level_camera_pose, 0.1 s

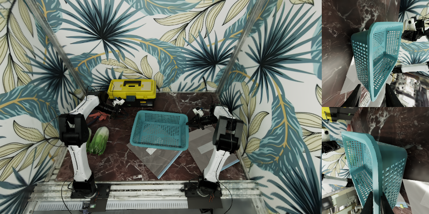R 187 772 466, -86 51 8, 50 86 -6, 13. L -217 733 501, 86 51 -9, 51 -86 -5, 37. Camera 883, 1 79 62, 100 -1 0
R547693367414551508550586494013 L446683375586551491551414495037

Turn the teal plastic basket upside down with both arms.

R547693367414551508550586494006 L452688374586551491551414495037
